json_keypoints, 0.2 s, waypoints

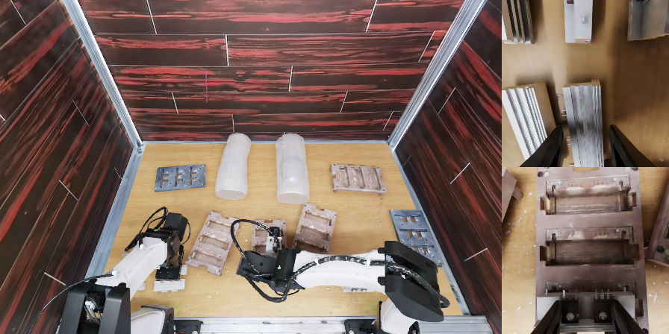R 175 3 64, 49 4 -87, -3 -100 -6, 44. L 172 312 23, 4 17 -98, 100 -1 4, 41. Camera -111 57 890, 63 0 -78, 0 -100 -1
{"right": {"points": [116.0, -2.3, 168.3, 176.2, 34.8, 66.1, 174.5, -29.3, 62.1]}, "left": {"points": [167.1, 292.2, 141.4, 202.6, 311.9, 24.5, 141.6, 312.8, 22.0]}}

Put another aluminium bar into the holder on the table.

{"right": {"points": [113.0, -6.5, 170.1, 172.6, 8.7, 66.6, 172.2, -11.2, 65.4]}, "left": {"points": [167.1, 292.2, 141.5, 202.6, 312.0, 24.5, 141.6, 312.7, 22.1]}}
